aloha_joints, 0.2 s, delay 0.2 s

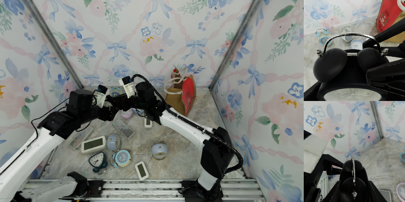R joints 45 102 88 1 -25 23, 341 129 328, 33 92 -21, 79 -39 -47, 42. L joints -24 67 71 -41 -1 -1, 321 165 290, 72 -31 -62, -38 -92 1, 84. Camera -46 -48 796, 63 0 -78, 0 -100 0
[-0.421, 1.171, 1.234, -0.723, -0.014, -0.024, 0.92, 0.779, 1.775, 1.529, 0.025, -0.441, 0.400, 0.45]

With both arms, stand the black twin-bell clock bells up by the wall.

[-0.424, 0.991, 1.044, -0.408, 0.002, 0.004, 0.67, 0.835, 1.735, 1.648, -0.115, -0.318, 0.159, 0.28]
